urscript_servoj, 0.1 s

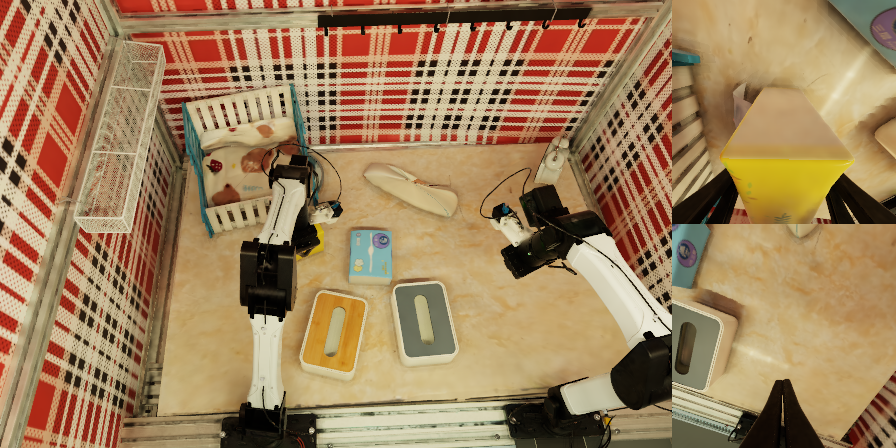R joints 13 85 76 -68 -3 -13, 297 -231 167, 21 10 -97, 42 -91 0, 0. L joints -9 132 117 -78 -1 58, 432 239 64, -5 2 -100, -92 -40 3, 73. Camera -144 172 1107, 51 -2 -86, -5 -100 0
servoj([0.2196, 1.4782, 1.3308, -1.1932, -0.0456, -0.2234]) # right
rq_move(255) # right
servoj([-0.1560, 2.3060, 2.0348, -1.3533, -0.0216, 1.0209]) # left
rq_move(40) # left

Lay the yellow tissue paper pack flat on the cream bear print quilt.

servoj([-0.1628, 2.2734, 2.0185, -1.3343, -0.0170, 1.0138]) # left
rq_move(65) # left
